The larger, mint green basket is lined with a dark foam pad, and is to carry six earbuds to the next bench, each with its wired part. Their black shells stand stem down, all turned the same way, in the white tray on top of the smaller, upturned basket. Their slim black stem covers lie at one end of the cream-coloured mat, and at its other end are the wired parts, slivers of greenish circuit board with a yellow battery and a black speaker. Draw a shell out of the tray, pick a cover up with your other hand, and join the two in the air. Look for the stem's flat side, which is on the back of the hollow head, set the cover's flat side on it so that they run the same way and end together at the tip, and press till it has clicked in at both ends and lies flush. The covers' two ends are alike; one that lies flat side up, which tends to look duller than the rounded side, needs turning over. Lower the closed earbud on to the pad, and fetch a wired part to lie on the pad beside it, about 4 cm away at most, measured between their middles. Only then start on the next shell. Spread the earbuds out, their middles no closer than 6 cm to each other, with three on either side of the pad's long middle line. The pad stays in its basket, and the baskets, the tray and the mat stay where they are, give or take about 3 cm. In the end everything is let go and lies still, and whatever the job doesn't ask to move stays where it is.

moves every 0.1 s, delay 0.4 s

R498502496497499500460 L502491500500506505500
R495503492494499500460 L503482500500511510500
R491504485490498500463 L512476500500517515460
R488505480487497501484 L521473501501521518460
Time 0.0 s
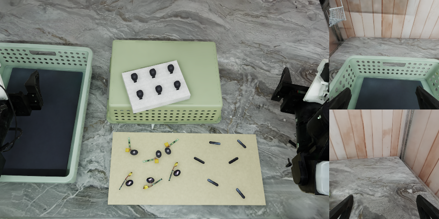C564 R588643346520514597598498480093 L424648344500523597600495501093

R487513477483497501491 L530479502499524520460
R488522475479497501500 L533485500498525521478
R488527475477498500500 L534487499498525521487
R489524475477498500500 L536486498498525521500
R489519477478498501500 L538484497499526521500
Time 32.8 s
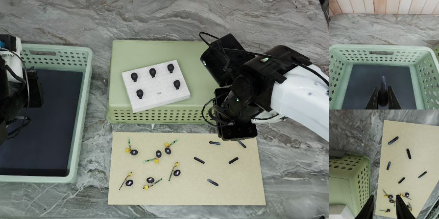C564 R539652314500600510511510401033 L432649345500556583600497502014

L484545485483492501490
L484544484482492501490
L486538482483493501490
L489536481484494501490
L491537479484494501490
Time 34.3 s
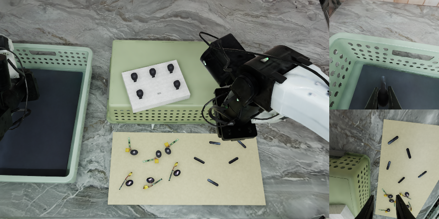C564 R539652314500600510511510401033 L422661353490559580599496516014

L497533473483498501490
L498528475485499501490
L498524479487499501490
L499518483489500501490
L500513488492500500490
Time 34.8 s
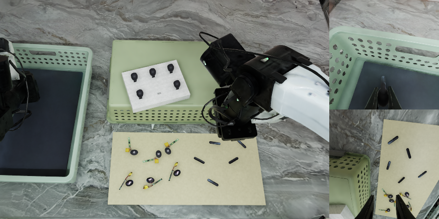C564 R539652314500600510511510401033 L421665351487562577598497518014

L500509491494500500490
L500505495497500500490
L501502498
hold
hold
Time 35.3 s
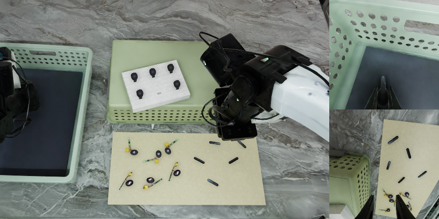C564 R539652314500600510511510401033 L420670346486569571598500519014

hold
L499499501501500500514
L500499501501500500513
L500499501501500500511
L501498502
L500498502
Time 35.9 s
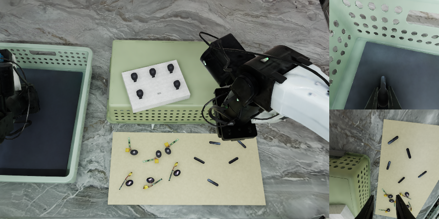C564 R539652314500600510511510401033 L420671345486571569598500519014

L500498502
L500498502
L500498502
L500498502
hold
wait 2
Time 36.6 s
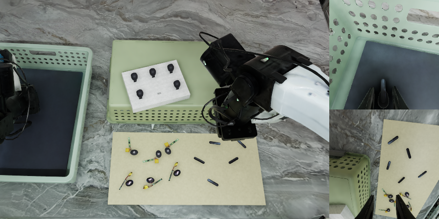C564 R539652314500600510511510401033 L420671345486571569598500519026

hold
L505484496496503501500
L510468492493506501500
L524457483489509502500
L538451477488512502500
L547461464483514503500
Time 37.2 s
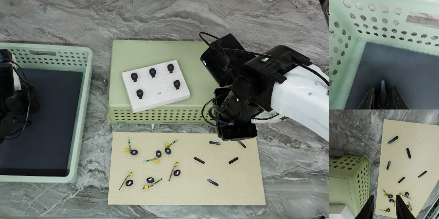C564 R539652314500600510511510401033 L420671345486571569598500519026

L545473453479513504500
L537482452479510504500
L532485455481507504500
L527486459483505504500
L527487461485505504500
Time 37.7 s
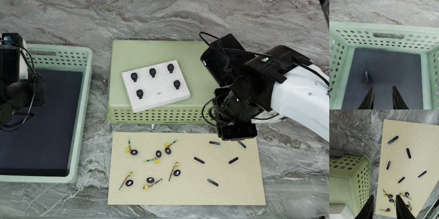C564 R539652314500600510511510401033 L435653340495577564600503504026

L527487462486505503500
L526488463487505503500
L527490463487505504500
L528493463487505504500
L527497463486505505500
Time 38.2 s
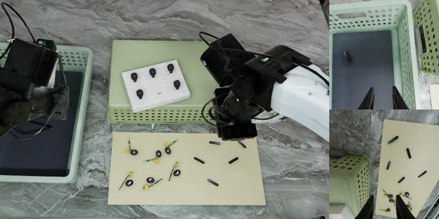C564 R539652314500600510511510401033 L451648327500587550599506491026

L526501463484506505500
L526502463483507506500
L526503464483508505500
L527506462482509504500
L527510461481510504500
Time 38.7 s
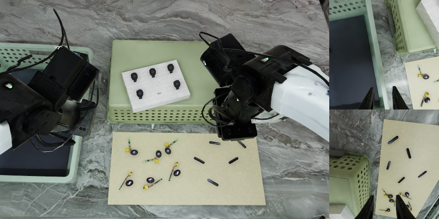C564 R539652314500600510511510401033 L464646317503591540598506480026

L527511461480510504500
L526515463480510504500
L525519464480510504500
L523520464481510504500
L516525469484509504500
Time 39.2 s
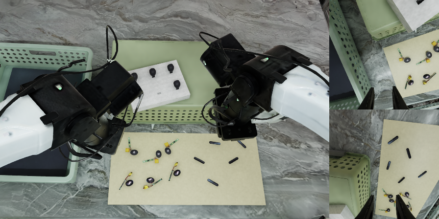C564 R539652314500600510511510401033 L478650307503597525594506467026

L510524475487506503500
L505523482490504502500
L503522484492503502500
L500521483492504503500
L498519484493503503500
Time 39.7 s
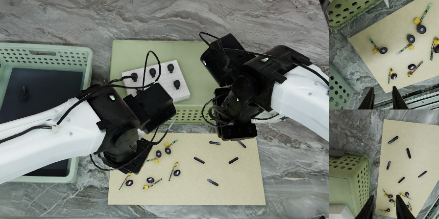C564 R539652314500600510511510401033 L489660298501600507589502455026

L496516486494503503500
L494513486494502503500
L493512487494502503500
L493512487494502503500
L492513486494502504500
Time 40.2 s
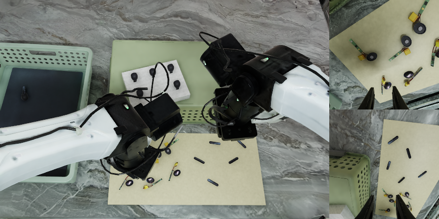C564 R539652314500600510511510401033 L492667297502600504588500453026

L492511486494502504500
L492508487494502504500
L492505486494502504500
L492504486494502504500
L491504486494502504500
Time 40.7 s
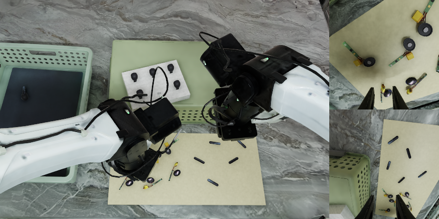C564 R539652314500600510511510401033 L492671297503600505588500453026

L491504486494502505500
L491503487494502505500
L493502490495502504500
L494500493497501502500
L497499497
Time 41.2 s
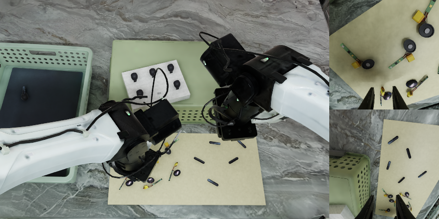C564 R539652314500600510511510401033 L492672296503600504588499453026

hold
hold
hold
hold
hold
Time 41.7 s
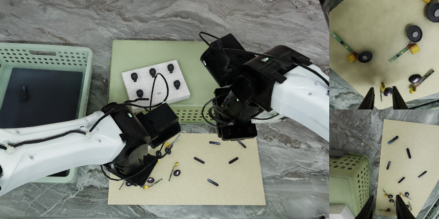C564 R539652314500600510511510401033 L490673294500600500587500452026

hold
L501498501
L501498501
L501498501
L501498501
L501498501
L501498501
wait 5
L501503502
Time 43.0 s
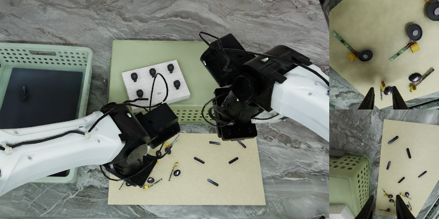C564 R539652314500600510511510401033 L490672294500600500587500451026

L501507503
L501509503
L500512502
L500511502
L500510501
L499508501
L499508501
L498508501499500502474
L498508500499500502474
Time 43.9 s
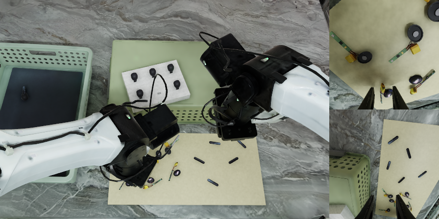C564 R539652314500600510511510401033 L490673294501600501587500451026

L498507500499500502490
L499507500
L499506500
L499506500
L496489502499507502497
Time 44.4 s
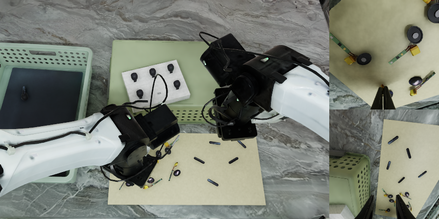C564 R539652314500600510511510401033 L491674294501600501587500451003

L493472504499514502497
L488460509499519501497
L484451514500521500497
L479449515500521499497
L477452513500522500497
L474456512499523501497
L472458513500523501497
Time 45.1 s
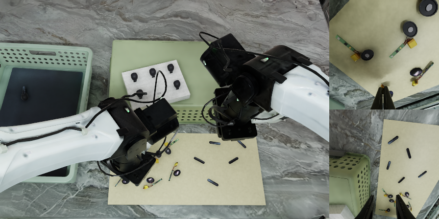C564 R539652314500600510511510401033 L488667296500600500580500440003

L469461516500523501497
L468464517500523500497
L466469519500524500497
L465474520500524500497
L463480521501525500497
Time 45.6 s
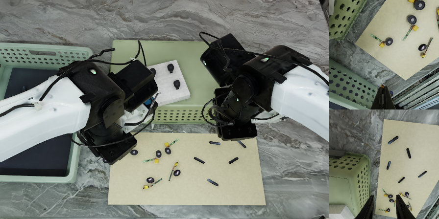C564 R539652314500600510511510401033 L480654302500600500565500424003

L463484523501525499497
L464487523502524499497
L465491525502524499497
L466496525502524499497
L467500526502524499497
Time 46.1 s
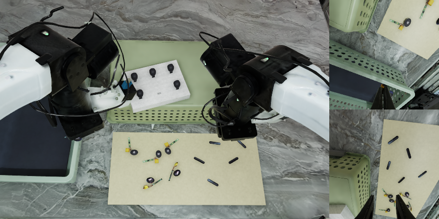C564 R539652314500600510511510401033 L466647310499600498546499411003

L468507527502524499497
L470512529502524499497
L471515529503523499497
L472519528503523499497
L472521528503523499497
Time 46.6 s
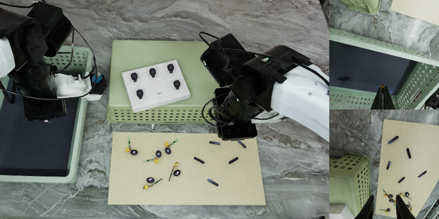C564 R539652314500600510511510401033 L449648318500600497521497402003

L472524526502523500497
L472527524501522500497
L474526522501521500497
L476523520502519500497
L480519517502517500497
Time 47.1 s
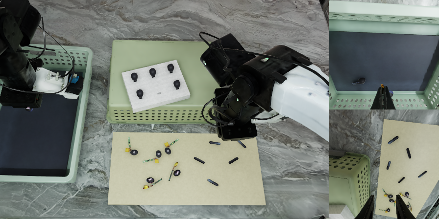C564 R539652314500600510511510401033 L437655327500600498500498400003

L488511512502512500497
L493512508501510500497
L495513506500508500497
L495515504500507500497
L494515502499505500497
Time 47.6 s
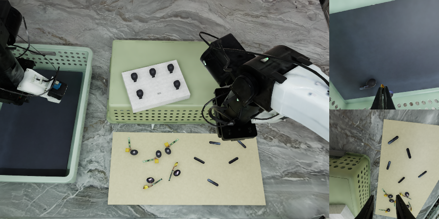C564 R539652314500600510511510401033 L427664334501600499478499402003

L495513501499505500497
L496512502499504500497
L497512501499503500497
L497513500
L498511500
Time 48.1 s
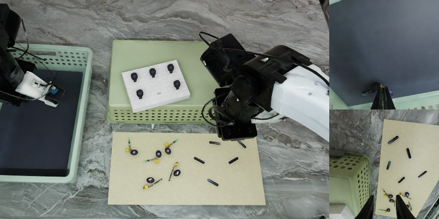C564 R539652314500600510511510401033 L426668335501600500470500405003

L498508500
L498505499
L498504499
L498504498
L498503498
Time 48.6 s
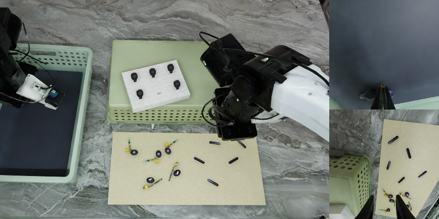C564 R539652314500600510511510401033 L426671336501600500467500406003

L499502498
hold
hold
hold
hold
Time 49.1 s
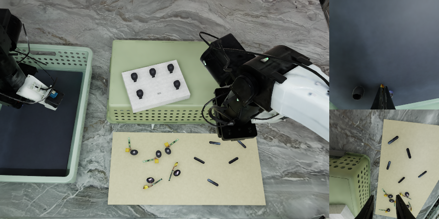C564 R539652314500600510511510401033 L425672336501600500467500405003

L504499502
L507499504
L507498504
L507497506
L510497507
L511497508
L513498509
L515499510
L514499510
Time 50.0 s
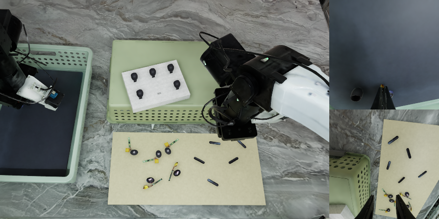C564 R539652314500600510511510401033 L425672336500600498467498406003

L512499509
L511498508502499498498
L511498508502499498498
L511498508502499498498
L511498508502500498498
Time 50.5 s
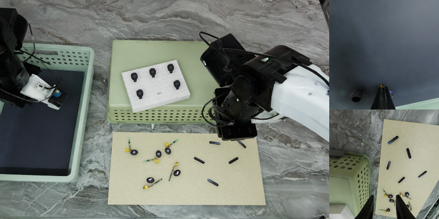C564 R539652314500600510511510401033 L426672336498600497467497406002

L509499507502500498498
L506499505502500497498
L503499504
L503499503
L502499502
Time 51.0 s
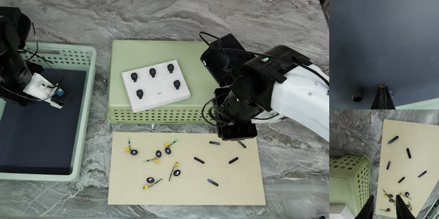C564 R539652314500600510511510401033 L428672337498600498467497405002

L501499502
hold
hold
hold
hold
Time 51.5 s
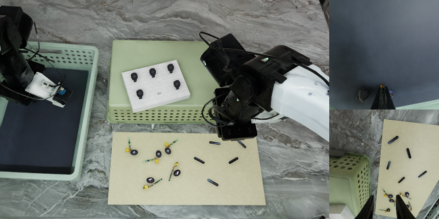C564 R539652314500600510511510401033 L429672338500600498467498405002

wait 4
L499494500
L499488500
L499487501
L498488498
L497492494
L497494492498500502498
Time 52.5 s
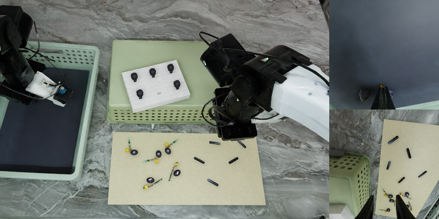C564 R539652314500600510511510401033 L430672339502600499467500405002

L499494493498500503498
L502494494498500503498
L504494495498500503498
L506495496498500503498
L506497496498499503498
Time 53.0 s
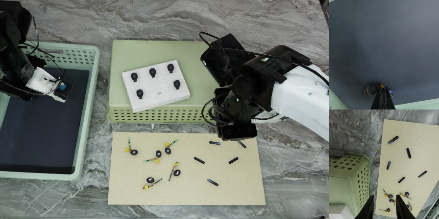C564 R539652314500600510511510401033 L430670340503600501467502405002

L503501494498499503498
L501505493497499503498
L499506493497499503498
L498507493497499503498
L498507493497499503498
L498507493497500503498
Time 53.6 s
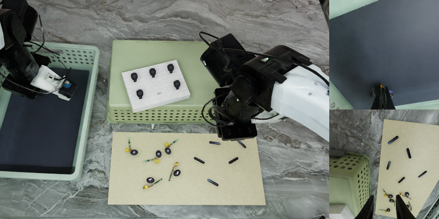C564 R539652314500600510511510401033 L433669341503600502467503406002

L498506494497500503498
L498506493497500503498
L498506494498500503498
L498506494498500503498
L498506494498500503498
L498506493497500502498
L498505494
L499504496
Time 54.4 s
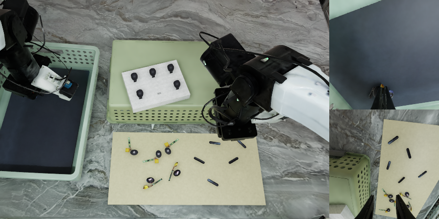C564 R539652314500600510511510401033 L433669341503600501468502405002

L499498498
L499496500
L499496500
L499496500
L499496500
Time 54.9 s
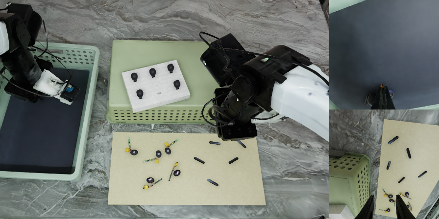C564 R539652314500600510511510401033 L433672340501600499468499405002

L499496500
L499496500
L499496500
L499497500
L499496500
L500496500
L500497500
L500498501
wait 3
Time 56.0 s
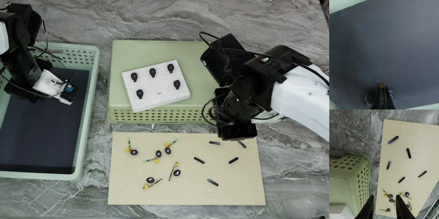C564 R539652314500600510511510401033 L433671339501600498468499405002

L500500501501500500514
L500500501501500500509
L500500501501500500506
hold
hold
hold
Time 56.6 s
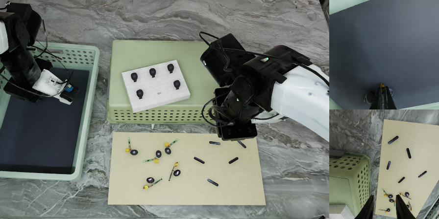C564 R539652314500600510511510401033 L433671339501600499468499405013

hold
R501503499 L503486500501503500520
R501506499 L506471500501507500520
R501507499 L506466499501508500511
R502511497 L516462499501510500500
R503514497 L525463496501512500500
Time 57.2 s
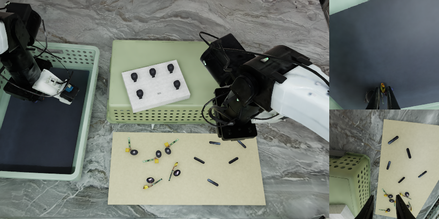C564 R539652314499600510511510401033 L433671339501600499468500405020

R503516497 L530466493499512500500
R503517498 L532465492499512501500
R503517498 L531464493499512501500
R503518498 L530464492500512501500
R503519499 L530464492500512501500
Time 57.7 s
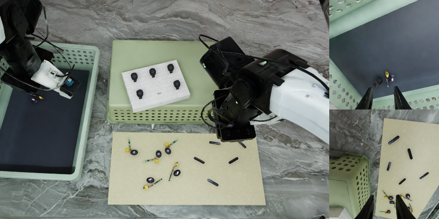C564 R539654314499599510511510401033 L438660339501600503459503409030

R502519499 L530465491500511501500
R502520499 L530466492500511501500
R502520499 L532470491499511501500
R502520499 L534475490499511502500
R502520499 L535480490498511502500
